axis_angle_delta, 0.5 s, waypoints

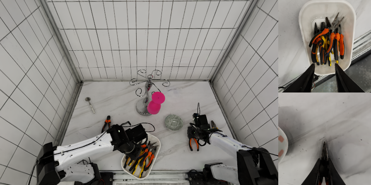R 262 -280 18, 47 -1 -88, -9 -99 -4, 17. L 104 89 129, 6 -20 -98, -56 -82 13, 47. Camera -132 57 884, 65 0 -76, -1 -100 -1

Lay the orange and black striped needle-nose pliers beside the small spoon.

right position: 0.0 0.0 0.3; gripper: 3.0
left position: 1.3 0.4 -1.2; rotation: -0.38 0.41 0.83 14.6; gripper: 3.6
